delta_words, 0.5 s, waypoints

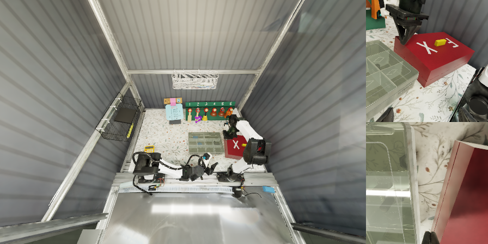R 356 792 424, -7 100 -1, 100 7 0, 0. L 194 732 226, 81 18 56, 59 -27 -76, 63. Camera 897, -1 79 61, 100 2 0

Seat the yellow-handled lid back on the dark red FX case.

R left 3 down 23 tipaway 0 L left 1 tipaway 0 close 1
